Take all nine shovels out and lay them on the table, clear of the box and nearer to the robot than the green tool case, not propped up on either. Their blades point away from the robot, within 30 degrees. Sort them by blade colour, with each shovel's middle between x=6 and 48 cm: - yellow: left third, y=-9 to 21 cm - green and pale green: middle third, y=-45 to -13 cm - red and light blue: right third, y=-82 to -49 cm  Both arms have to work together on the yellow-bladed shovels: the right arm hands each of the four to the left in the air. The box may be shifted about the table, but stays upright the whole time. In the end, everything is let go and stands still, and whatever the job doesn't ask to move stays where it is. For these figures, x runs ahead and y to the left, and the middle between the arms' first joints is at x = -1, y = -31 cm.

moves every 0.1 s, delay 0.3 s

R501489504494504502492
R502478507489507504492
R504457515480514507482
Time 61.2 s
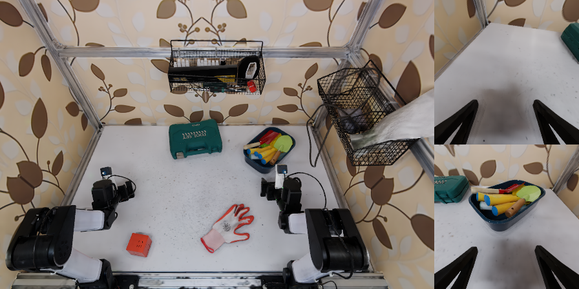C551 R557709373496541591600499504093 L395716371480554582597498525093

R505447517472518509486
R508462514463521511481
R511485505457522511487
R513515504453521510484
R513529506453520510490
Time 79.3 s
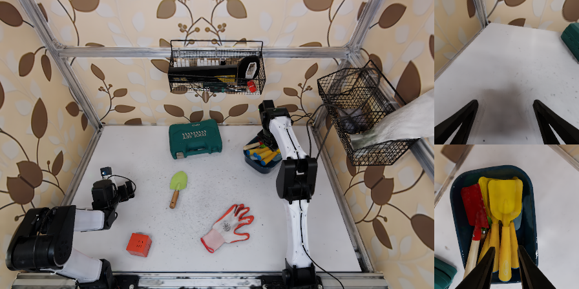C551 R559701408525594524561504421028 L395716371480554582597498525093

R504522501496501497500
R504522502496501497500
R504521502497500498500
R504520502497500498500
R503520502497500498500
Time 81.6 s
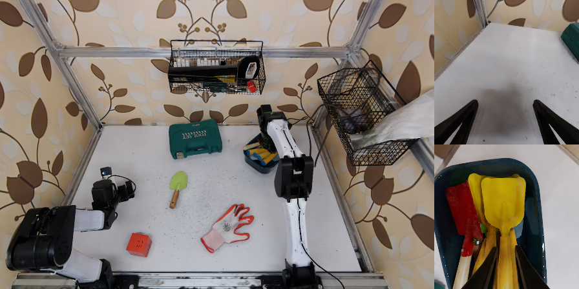C551 R561709410529593522560500420028 L395716371480554582597498525093

R503510501
R503511501
R503509501
R502507501
R502505500
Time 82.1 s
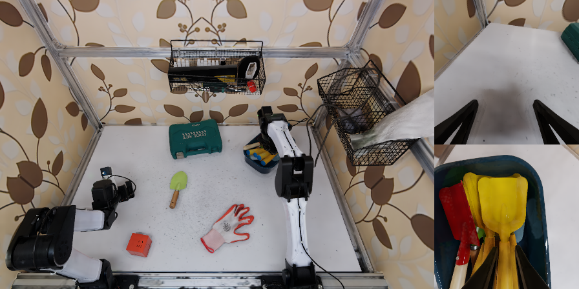C551 R562711411529593522560500420028 L395716371480554582597498525093

R501503500
R501503500
R501503499
R501503499
R501503499
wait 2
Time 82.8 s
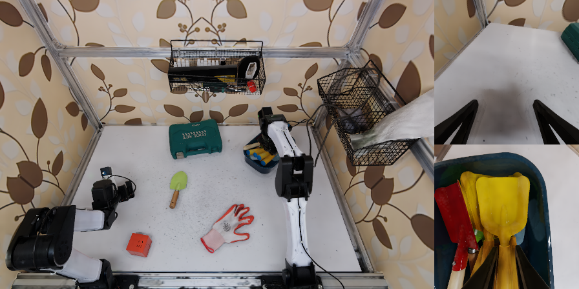C551 R562713411529593522560500420028 L395716371480554582597498525093

hold
hold
R499501500500500500472
R499501500500500500472
R498501501500500500482
R499501501500500500482
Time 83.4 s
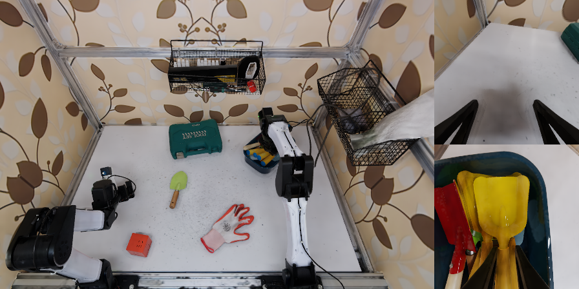C551 R563713411529593521560499420019 L395716371480554582597498525093

R499491501500500500482
R499481500
R499468500503500500490
R500455500507500500490
R500445499510500500490
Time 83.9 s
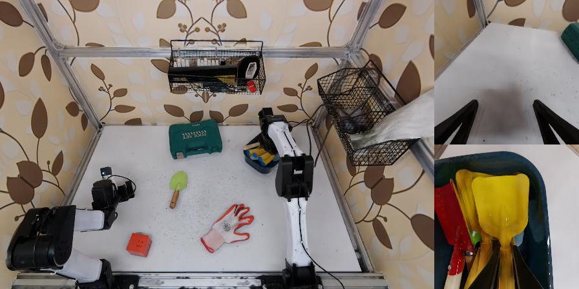C551 R563713411529593521560499420019 L395716371480554582597498525093

R501431501514500500490
R501429502516501500490
R501435502515501500490
R501452501511501500490
R501467500507500499490
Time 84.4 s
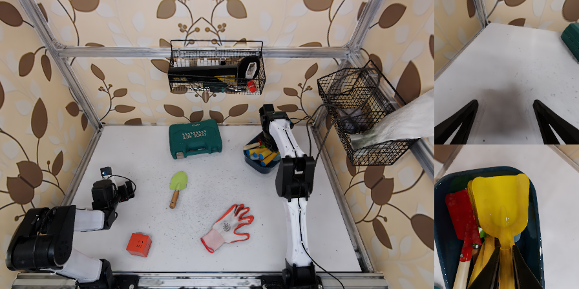C551 R563704411529592525560503420019 L395716371480554582597498525093

R501473501506500499490
R500474500506500499490
R500474501506501499490
R501474500506501499490
R501473500506500499490
R501474501506500499490
R501474500506500499490
R501475500506501499490
R500476500505501499490
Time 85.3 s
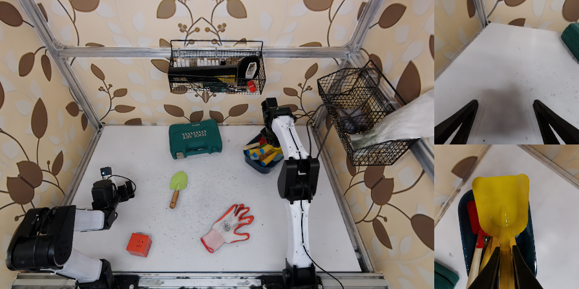C551 R563698411528591529560507421019 L395716371480554582597498525093

R500479500505500499490
R500487501503500499490
R499494501
R498501501
R498503501
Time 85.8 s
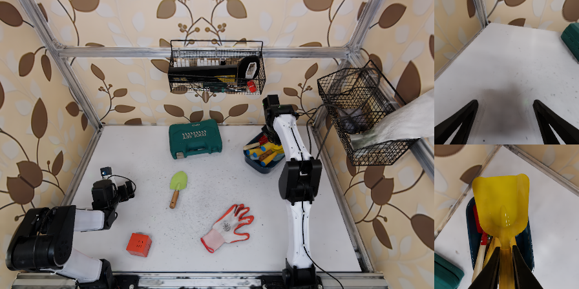C551 R564691411529589534560510421019 L395716371480554582597498525093

R498502501
R499502501
R500502501
R500503501
R500503501
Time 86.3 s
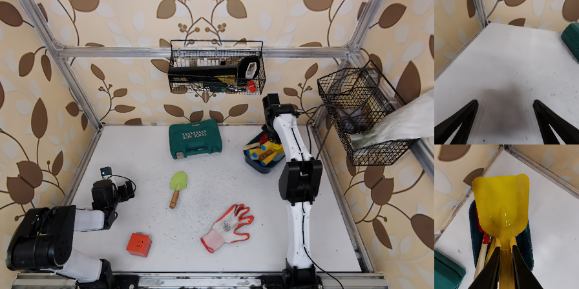C551 R563691411530589534560510421019 L395716371480554582597498525093

R500503501
R500503500
R500505500
R500506499
R500506499
R492506495 L512494499502504500460
R485506491499499499490 L524489499504507499460
R476504487 L546478497508513498478
R471495486502499498490 L562469496511518497500
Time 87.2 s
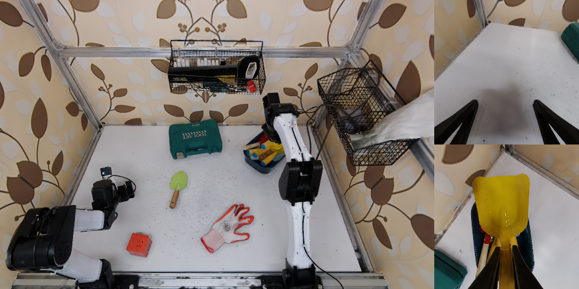C551 R563690411530589535560511421019 L395716371480554582597498525075

R465482484506499498490 L571464495513521496500
R463477481508500497490 L572463495514521496500
R460479479507500497490 L573466495514521496500
R460483479507501496490 L574467495514521495500
R462488478506501496490 L575469496515521495500
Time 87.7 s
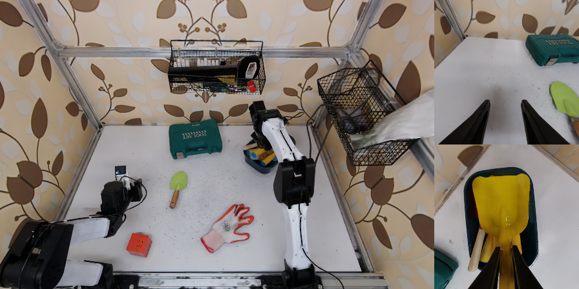C551 R550696404531590531565504424019 L420705371504543590600495498054

R464490476505502496490 L576469498517520494500
R469488478505502497490 L579472501518520494500
R473486480505502497490 L580472503519520493500
R479487480503503497490 L579472504521520493500
R482487480503503496490 L579472503521520492500
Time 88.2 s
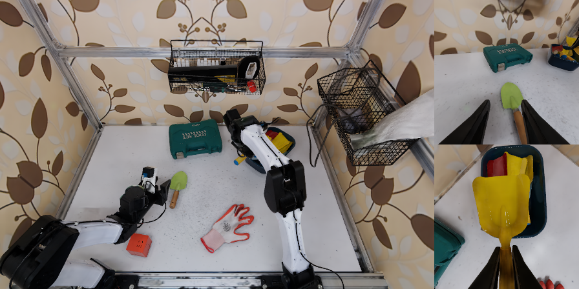C551 R530695396533587536568504427019 L453699367536530588593492464054

R485488482502503497490 L572474501520518492500
R487488486503502497490 L566474498519517492500
R492489490503502498490 L551476498516514493500
R496491492502502498490 L541480498513512495500
R499492494502502498490 L527484499510508496500
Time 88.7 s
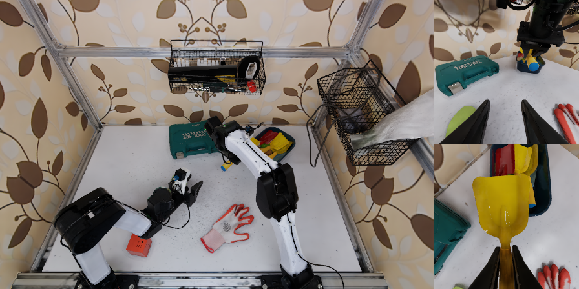C551 R519693390535586538569503428019 L483697368560513579580496440054

R500492495501502498490 L520489498508506497500
R501492497501502498490 L512493498505504498500
R502493498 L507495499504503499500
R504497498 L505494500503502499500
R505500497 L504494500503501499500
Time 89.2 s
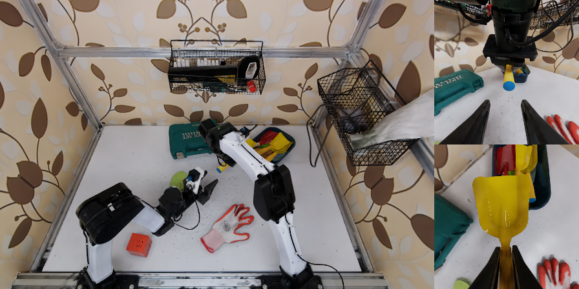C551 R516692388536585539569504428019 L494693367568503573573499432054

R504500497 L504495501
R503500498 L503495501
R502501499 L503496501
L502499500
hold
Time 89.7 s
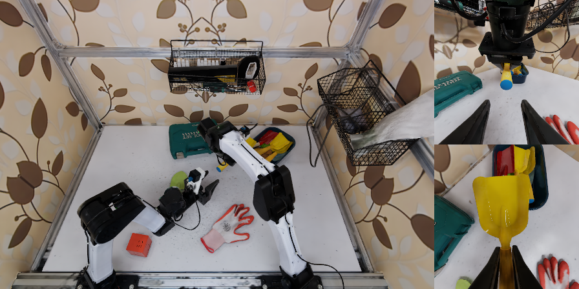C551 R517691387537584539568504427019 L495692367569501573573500431054

hold
hold
hold
hold
hold
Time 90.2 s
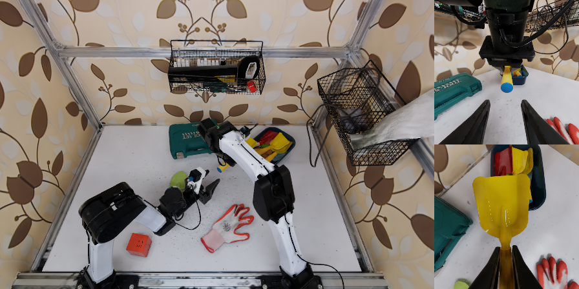C551 R517691387538584538568503427018 L495692367569501573573500431054

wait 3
L507497506500501499500
L514494512500501497500
L519494517
L519500518
L515506515497500501500
L513509513496500502500
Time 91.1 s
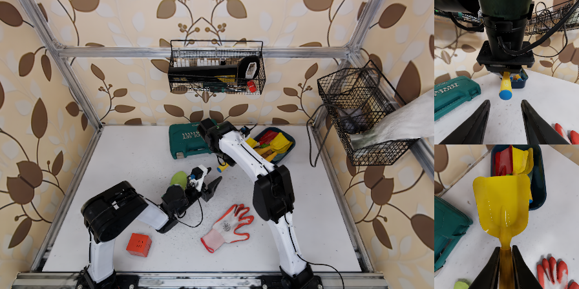C551 R517691387538584539568503427018 L499688371569496572572500431054

L510511510495500502500
L509510509496500502500
L505509506496500502500
L502509503496500502500
L500509501496500501500
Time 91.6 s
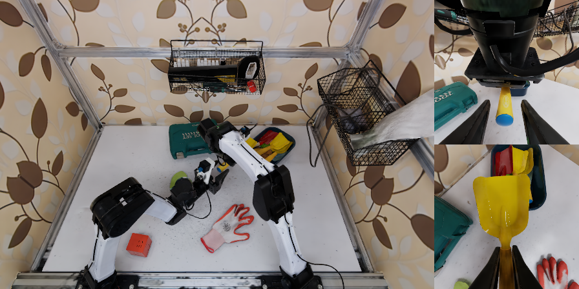C551 R517691387538584539568503427018 L505687376569495572572501431054

L500508501496500501500
L500507501496500501500
L500507501497500501500
L500505501
L500503501
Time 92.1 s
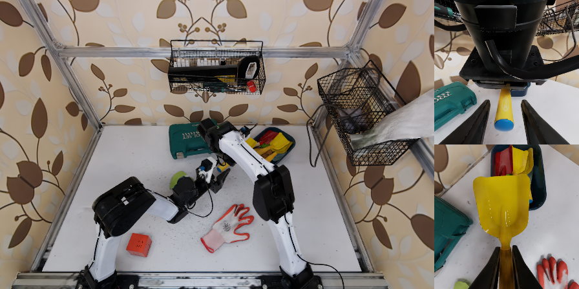C551 R517691387538584539568503427018 L505689377569497572572500430054

L500502501
hold
hold
hold
hold
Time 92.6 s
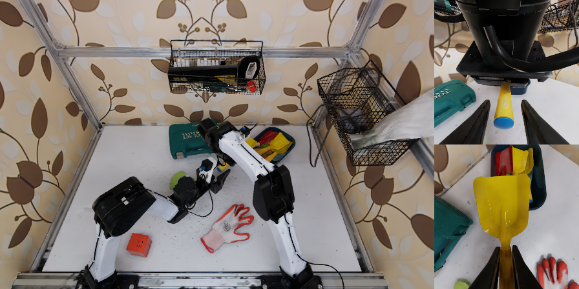C551 R517691387538584539568503427018 L505690377570499572572499430054

L499499501500500500460
L499499502500500500460
L499499501500500500465
L500499500500500500478
L501499500500501500478
L501499500500500500478
